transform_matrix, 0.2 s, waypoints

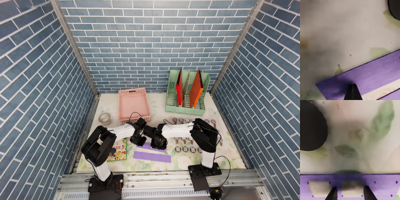R 175 -35 15, 0 -1 -100, -28 -96 1, 36. L 212 85 15, -5 -21 -98, -57 -80 20, 0. Camera -139 68 891, 66 -8 -75, -11 -99 1
right matrix: 0.959 -0.284 -0.004 0.175 -0.284 -0.959 -0.007 -0.035 -0.002 0.007 -1.000 0.015; gripper: 0.036
left matrix: 0.823 -0.566 -0.050 0.212 -0.563 -0.799 -0.210 0.085 0.079 0.201 -0.976 0.015; gripper: 0.000

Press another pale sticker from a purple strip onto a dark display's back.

right matrix: 0.959 -0.284 -0.013 0.174 -0.284 -0.959 -0.023 -0.039 -0.006 0.026 -1.000 0.010; gripper: 0.030
left matrix: 0.824 -0.562 -0.072 0.207 -0.564 -0.804 -0.189 0.090 0.048 0.197 -0.979 0.010
